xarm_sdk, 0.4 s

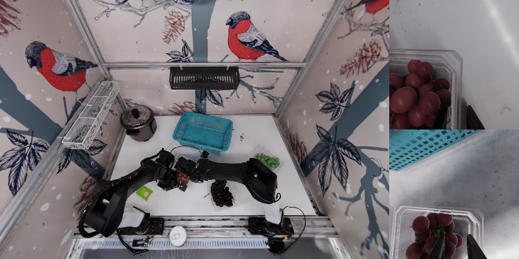R 279 61 59, 59 4 -81, -45 -81 -37, 23. L 192 164 37, 4 -33 -94, -85 48 -20, 19. Camera -126 53 880, 64 0 -77, 0 -100 0
right.set_servo_cartesian([279.3, 61.1, 59.5, -155.1, -27.4, -41.1])
right.set_gripper_position(216)
left.set_servo_cartesian([192.2, 163.6, 37.3, -167.8, -15.4, -122.6])
left.set_gripper_position(182)

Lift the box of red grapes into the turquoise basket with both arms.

right.set_servo_cartesian([249.2, 45.3, 81.5, -158.3, -27.5, -39.6])
right.set_gripper_position(222)
left.set_gripper_position(188)
